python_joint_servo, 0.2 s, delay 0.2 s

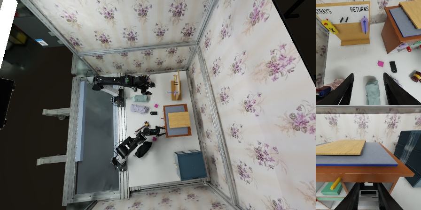R joints 39 118 42 70 40 4, 425 -94 128, 100 -2 -6, -2 -100 0, 34. L joints -3 67 57 -36 5 5, 335 272 218, 69 -13 -71, -18 -98 0, 62. Camera 352 -168 1279, 3 27 -96, 99 -11 0
right.servo_j([0.678, 2.055, 0.735, 1.222, 0.705, 0.068])
right.gripper.move(0.034)
left.servo_j([-0.054, 1.176, 1.000, -0.620, 0.091, 0.090])
left.gripper.move(0.062)

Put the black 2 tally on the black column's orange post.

right.servo_j([0.675, 2.071, 0.733, 1.241, 0.696, 0.065])
right.gripper.move(0.022)
